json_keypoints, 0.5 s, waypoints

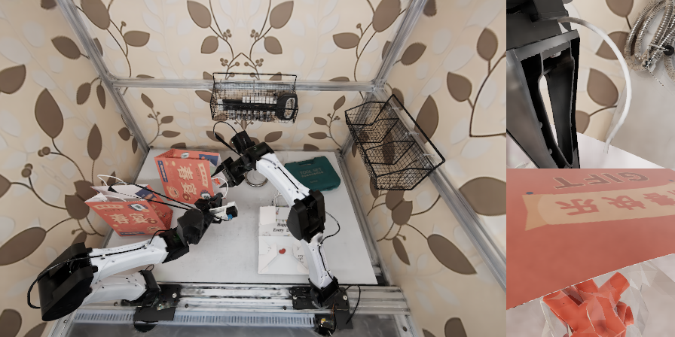R 360 78 230, -7 76 -65, -54 -58 -61, 48. L 299 70 213, 92 -35 -17, -29 -35 -89, 3. Camera -118 -60 891, 63 0 -77, 1 -100 0
{"right": {"points": [368.3, -12.9, 307.9, 378.2, 97.4, 250.5, 341.5, 58.3, 209.1]}, "left": {"points": [188.4, 111.7, 232.4, 295.8, 65.9, 202.3, 302.5, 73.9, 222.8]}}

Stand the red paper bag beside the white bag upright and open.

{"right": {"points": [371.3, -11.1, 310.3, 389.0, 102.5, 257.1, 345.9, 56.4, 206.2]}, "left": {"points": [188.4, 111.8, 232.1, 296.2, 66.5, 203.3, 302.0, 73.4, 221.2]}}
